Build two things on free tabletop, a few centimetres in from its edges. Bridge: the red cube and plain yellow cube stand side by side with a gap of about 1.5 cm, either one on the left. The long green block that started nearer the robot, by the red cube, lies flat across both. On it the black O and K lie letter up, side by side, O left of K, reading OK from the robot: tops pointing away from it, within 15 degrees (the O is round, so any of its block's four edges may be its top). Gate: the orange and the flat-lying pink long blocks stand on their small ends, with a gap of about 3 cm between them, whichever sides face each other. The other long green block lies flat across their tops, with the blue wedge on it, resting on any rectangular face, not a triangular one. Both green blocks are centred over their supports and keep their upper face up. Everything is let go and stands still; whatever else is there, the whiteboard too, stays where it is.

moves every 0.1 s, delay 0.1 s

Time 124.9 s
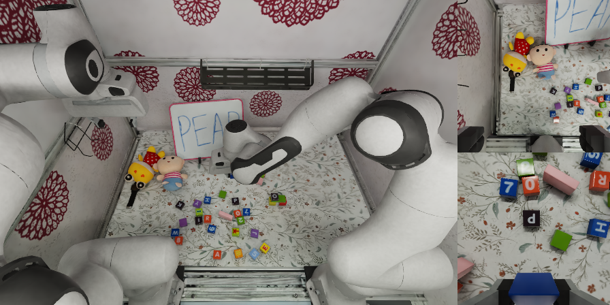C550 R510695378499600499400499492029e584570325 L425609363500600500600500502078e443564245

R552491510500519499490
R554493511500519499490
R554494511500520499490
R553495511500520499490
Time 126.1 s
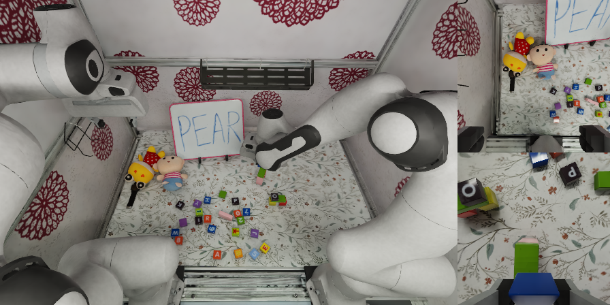C550 R540694392499600499406500533029e591566320 L425609363500600500600500502078e443564245

R506512493
R506512494
R505512494
R505511494
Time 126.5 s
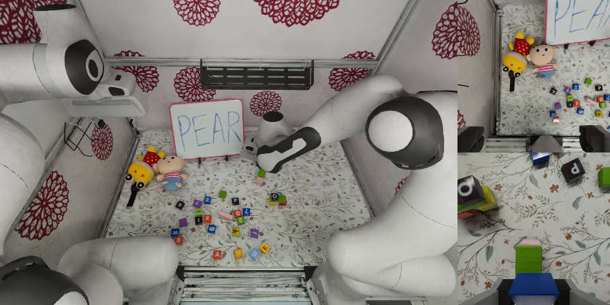C550 R541697391499600499406500534029e591567322 L425609363500600500600500502078e443564245

R505511495
R505509495
R505507495
R505505495
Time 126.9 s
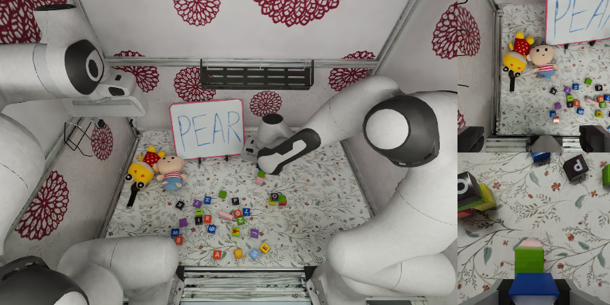C550 R541699391499600499406500534029e591568324 L425609363500600500600500502078e443564245

R504504496
R504503496
R504503496
R503502496
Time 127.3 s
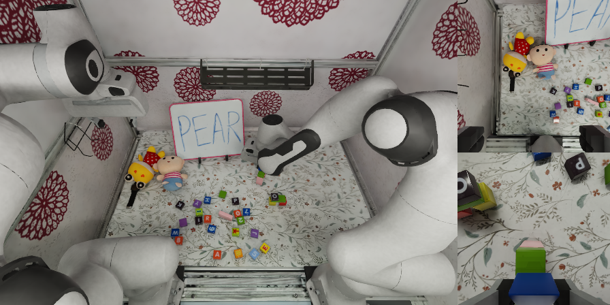C550 R541700391500600499406500535029e591568324 L425609363500600500600500502078e443564245

R503501497
R502499498
hold
R501498500
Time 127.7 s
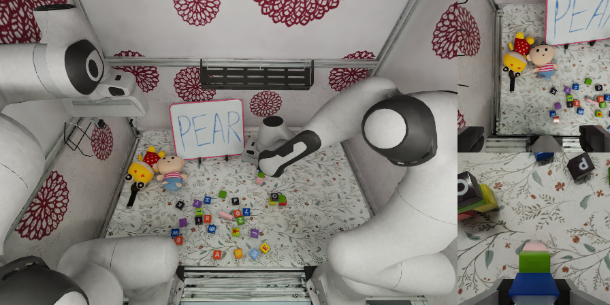C550 R542701390500600499406500535029e591568324 L425609363500600500600500502078e443564245

R501498500
R501498500
R501498500
R501498500
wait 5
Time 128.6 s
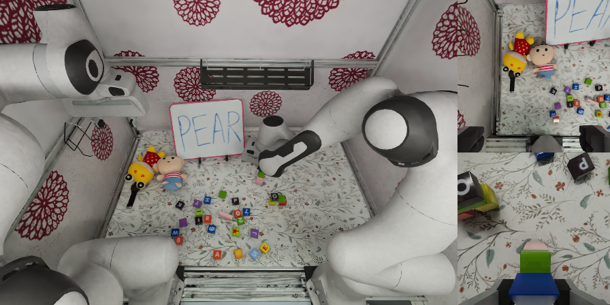C550 R542700390500600499406500535029e591568323 L425609363500600500600500502078e443564245

hold
R500503501
R500506502
R500506502
R499506501
R497505501
R497505501
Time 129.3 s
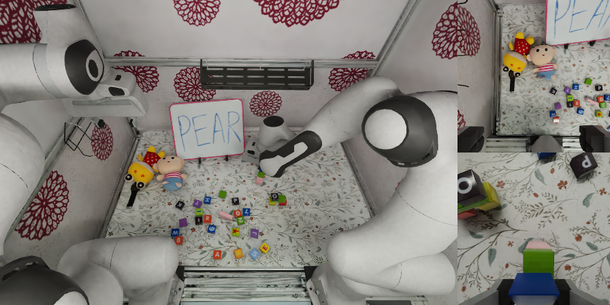C550 R543701390501600500406501535029e591568324 L425609363500600500600500502078e443564245

R497505501
R497505501
R497505501
R497504502
R498503502
R498501503
